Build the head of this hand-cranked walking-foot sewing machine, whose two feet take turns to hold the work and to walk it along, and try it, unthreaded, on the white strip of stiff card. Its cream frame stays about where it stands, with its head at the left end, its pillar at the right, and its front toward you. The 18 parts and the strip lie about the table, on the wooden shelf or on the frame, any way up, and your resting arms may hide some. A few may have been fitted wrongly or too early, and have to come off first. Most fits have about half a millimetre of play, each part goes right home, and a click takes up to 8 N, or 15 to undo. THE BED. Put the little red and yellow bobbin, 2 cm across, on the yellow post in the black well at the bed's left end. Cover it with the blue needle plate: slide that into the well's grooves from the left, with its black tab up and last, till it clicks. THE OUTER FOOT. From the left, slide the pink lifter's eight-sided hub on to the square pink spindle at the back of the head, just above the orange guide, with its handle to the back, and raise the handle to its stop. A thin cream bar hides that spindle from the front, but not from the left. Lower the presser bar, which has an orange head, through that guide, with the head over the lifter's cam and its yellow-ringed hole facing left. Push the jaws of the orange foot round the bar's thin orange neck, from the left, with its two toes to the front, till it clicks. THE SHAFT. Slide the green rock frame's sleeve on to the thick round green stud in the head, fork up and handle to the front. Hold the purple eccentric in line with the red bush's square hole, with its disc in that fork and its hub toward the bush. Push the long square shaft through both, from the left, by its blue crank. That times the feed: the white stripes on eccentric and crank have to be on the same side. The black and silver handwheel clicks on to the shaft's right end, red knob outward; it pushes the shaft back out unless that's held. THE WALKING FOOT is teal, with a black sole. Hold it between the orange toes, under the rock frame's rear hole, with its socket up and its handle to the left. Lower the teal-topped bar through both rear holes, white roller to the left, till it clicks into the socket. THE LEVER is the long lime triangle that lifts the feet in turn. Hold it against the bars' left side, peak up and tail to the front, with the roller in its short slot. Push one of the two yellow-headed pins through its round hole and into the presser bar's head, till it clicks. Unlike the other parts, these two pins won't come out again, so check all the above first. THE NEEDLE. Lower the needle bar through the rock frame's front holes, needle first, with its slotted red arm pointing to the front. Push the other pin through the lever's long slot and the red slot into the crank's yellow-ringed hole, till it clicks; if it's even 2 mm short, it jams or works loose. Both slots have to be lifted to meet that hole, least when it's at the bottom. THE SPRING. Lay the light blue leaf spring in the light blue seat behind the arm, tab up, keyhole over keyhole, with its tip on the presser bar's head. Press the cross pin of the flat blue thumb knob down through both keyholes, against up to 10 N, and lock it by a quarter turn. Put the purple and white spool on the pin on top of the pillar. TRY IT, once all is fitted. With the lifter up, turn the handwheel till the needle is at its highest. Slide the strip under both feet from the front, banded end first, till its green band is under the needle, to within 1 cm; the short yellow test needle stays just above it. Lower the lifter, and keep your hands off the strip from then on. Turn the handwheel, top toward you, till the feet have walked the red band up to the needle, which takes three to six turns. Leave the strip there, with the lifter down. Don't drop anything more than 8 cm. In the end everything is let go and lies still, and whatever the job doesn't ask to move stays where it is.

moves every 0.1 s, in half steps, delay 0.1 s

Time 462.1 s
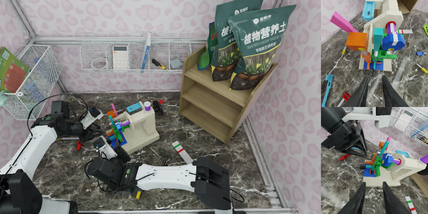C550 R453675341468536588583465545037 L437672363556572540559499419027

R506606444514502467500 L504462475472498525500
R505602440514500467500 L509466480472500525500
R506594444513498469500 L511470482472502523500
R507588448511496472500 L514472485475502521500
